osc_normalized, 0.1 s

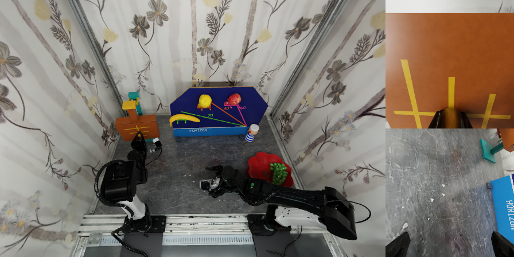R 181 -8 133, 44 65 -62, 82 0 58, 94. L 411 366 197, 98 15 12, 11 2 -99, 22. Camera -119 86 912, 63 -2 -78, -1 -100 1

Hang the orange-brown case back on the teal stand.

[0.000, 0.000, 0.000, 0.000, 0.000, 0.000, -1.00, 0.007, 0.002, -0.014, -0.004, 0.018, 0.000, 1.00]
